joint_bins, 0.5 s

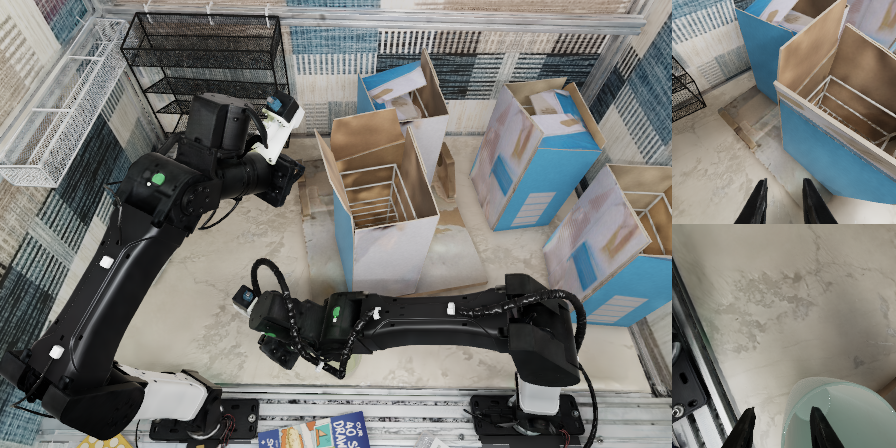R joints 80 108 83 -29 12 15, 125 170 120, 29 53 -80, 87 -49 -1, 36. L joints -29 77 99 -59 5 5, 308 117 369, 64 -47 -61, -60 -80 -1, 25. Camera -138 40 861, 56 1 -83, -1 -100 -2

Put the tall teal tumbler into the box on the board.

128 130 125 133 128 128 98 131 136 133 131 127 127 70
